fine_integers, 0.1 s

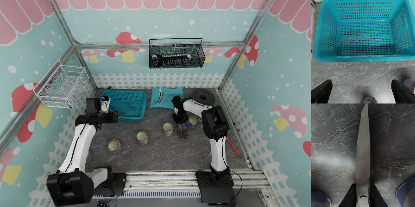R 370 -142 19, 0 0 -100, 18 -98 0, 17. L 317 313 209, 62 -6 -79, -9 -100 0, 93. Camera -118 42 881, 62 -1 -79, -1 -100 1
37024,-14159,1940,31265,2788,-6,1651,31699,31331,20887,29375,-1350,10170,9288

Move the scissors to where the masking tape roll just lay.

37313,-14077,1650,31319,2463,131,0,31697,31349,20894,29374,-1352,10173,9340
